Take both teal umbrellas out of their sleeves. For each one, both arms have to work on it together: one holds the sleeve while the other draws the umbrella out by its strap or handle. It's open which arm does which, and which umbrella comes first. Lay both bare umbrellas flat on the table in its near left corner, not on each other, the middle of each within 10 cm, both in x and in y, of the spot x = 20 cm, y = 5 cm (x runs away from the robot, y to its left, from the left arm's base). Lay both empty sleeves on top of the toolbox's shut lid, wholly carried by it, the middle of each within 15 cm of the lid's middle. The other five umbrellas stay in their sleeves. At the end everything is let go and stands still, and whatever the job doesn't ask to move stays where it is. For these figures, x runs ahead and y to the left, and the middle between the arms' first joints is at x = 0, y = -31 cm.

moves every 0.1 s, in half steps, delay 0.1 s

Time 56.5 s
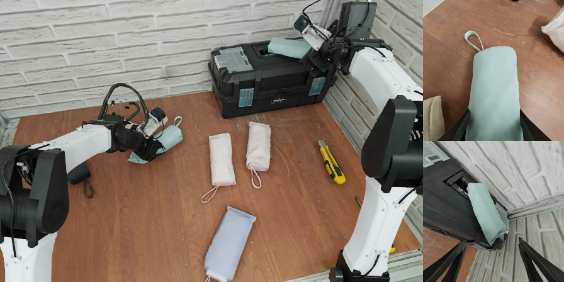C551 R579614426497550586563434541088 L459675382543579543572499431055

L500400498502496500490
L506380501507492497490
L517382497513478496490
L525384495517468495490
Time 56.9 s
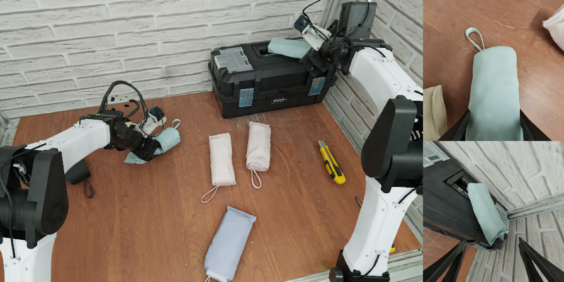C551 R579614426497550586563434541088 L458672378538584538575496434055

L533396490520458494490
L534412494522452494490
L528422501524448494490
L525424509526444493490
